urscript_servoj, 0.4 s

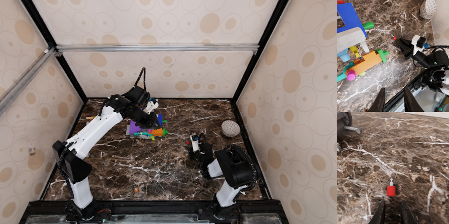R joints 14 98 14 54 -6 -3, 336 -203 26, 81 31 -50, 36 -93 0, 23. L joints -36 109 115 -70 24 -23, 320 -6 256, 9 -57 -82, -34 -79 51, 27. Camera -109 -58 888, 64 -1 -77, 0 -100 1
servoj([0.2519, 1.7098, 0.2436, 0.9455, -0.0984, -0.0604]) # right
rq_move(192) # right
servoj([-0.6306, 1.9062, 2.0006, -1.2151, 0.4238, -0.3994]) # left
rq_move(183) # left

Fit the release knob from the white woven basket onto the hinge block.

servoj([0.2654, 1.8457, 0.2846, 1.0841, -0.0960, -0.0574]) # right
rq_move(195) # right
